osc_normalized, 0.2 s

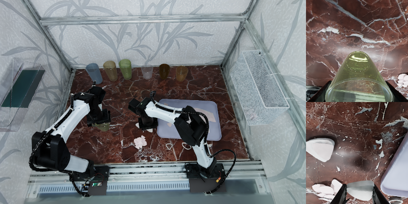R 236 -12 49, -4 -4 -100, 14 -99 4, 37. L 240 243 122, -1 0 -100, 22 -98 0, 72. Camera -132 -36 963, 51 0 -86, -2 -100 -1

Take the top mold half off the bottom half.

[0.006, 0.002, -0.087, 0.012, 0.002, 0.001, 0.50, 0.000, 0.000, 0.000, 0.000, 0.000, 0.000, -0.09]
